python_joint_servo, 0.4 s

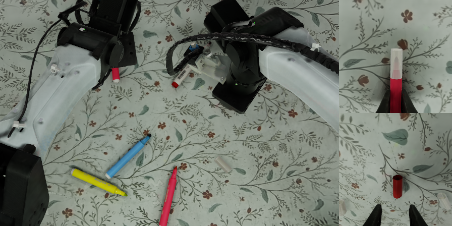R joints 20 117 89 -65 -1 -25, 349 -174 57, -4 -1 -100, 71 -71 -2, 35. L joints -29 143 117 -43 -11 -26, 506 54 17, 41 -1 -91, -4 -100 -1, 14. Camera 154 -6 750, 26 -5 -97, -17 -99 0
right.servo_j([0.348, 2.048, 1.545, -1.140, -0.016, -0.435])
right.gripper.move(0.035)
left.servo_j([-0.510, 2.497, 2.038, -0.748, -0.196, -0.453])
left.gripper.move(0.014)

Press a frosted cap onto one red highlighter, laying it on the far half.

right.servo_j([0.346, 2.062, 1.470, -1.027, -0.013, -0.446])
right.gripper.move(0.036)
left.gripper.move(0.000)
